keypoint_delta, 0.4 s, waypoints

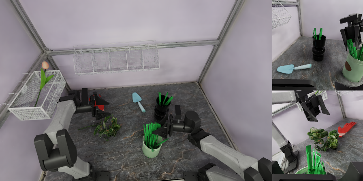R 90 682 303, -98 11 18, 21 41 89, 43. L -173 636 413, 95 18 26, 27 -2 -96, 74. Camera 858, -1 75 66, 100 2 0

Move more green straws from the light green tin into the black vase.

R498494504498497498501499507 L500500500499500504501500496
